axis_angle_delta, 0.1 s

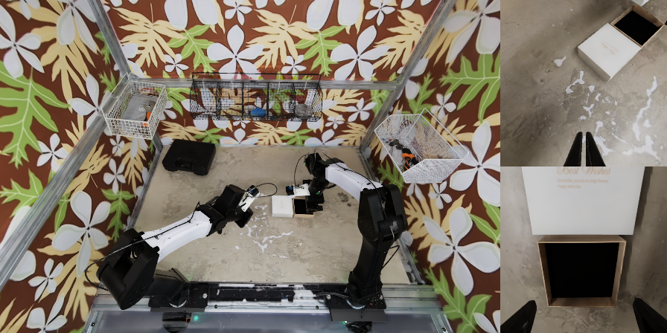R 350 -191 69, 0 8 -100, 100 -3 0, 94. L 281 66 116, 46 -48 -74, -73 -69 -1, 6. Camera -116 60 885, 63 0 -78, 1 -100 0

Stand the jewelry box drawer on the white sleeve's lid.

right position: -0.2 1.2 -1.5; rotation: 0.17 -0.48 -0.86 0.3; gripper: 9.5
left position: 0.0 0.0 0.0; rotation: 0.65 0.04 0.76 0.1; gripper: 0.6
